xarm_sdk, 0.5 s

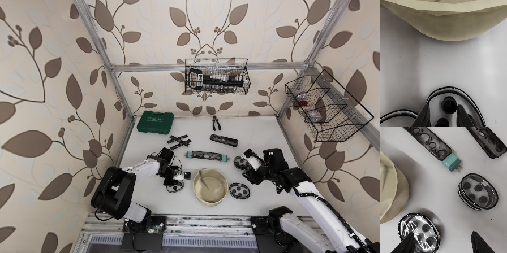R 211 -205 149, 48 36 -80, 60 -80 -1, 61. L 204 147 38, -1 -46 -89, -98 16 -7, 29. Camera -145 48 887, 66 4 -75, 1 -100 -4
right.set_servo_cartesian([211.0, -204.8, 149.2, -179.5, -36.8, 36.5])
right.set_gripper_position(551)
left.set_servo_cartesian([204.0, 146.7, 37.6, -175.5, -26.8, -101.4])
left.set_gripper_position(264)

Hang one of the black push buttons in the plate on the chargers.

right.set_servo_cartesian([210.9, -204.8, 149.2, -179.4, -36.7, 36.4])
right.set_gripper_position(545)
left.set_servo_cartesian([197.0, 149.9, 21.9, -180.6, -26.0, -99.2])
left.set_gripper_position(259)
